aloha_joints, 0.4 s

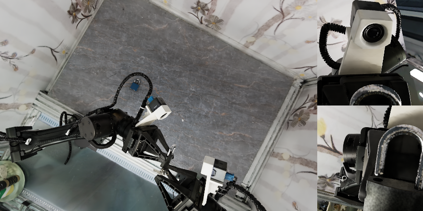R joints 43 60 97 -46 -35 58, 121 -51 510, 17 97 -15, 40 -21 -89, 44. L joints -47 73 59 53 37 -99, 157 -32 501, -5 -88 48, -28 47 84, 31. Camera 234 31 920, 5 2 -100, 48 -87 1
[-0.828, 1.270, 1.022, 0.920, 0.644, -1.726, 0.33, 0.755, 1.056, 1.686, -0.807, -0.616, 1.007, 0.46]

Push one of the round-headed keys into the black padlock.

[-0.830, 1.269, 1.032, 0.933, 0.637, -1.724, 0.20, 0.647, 1.051, 1.725, -0.886, -0.710, 0.983, 0.47]
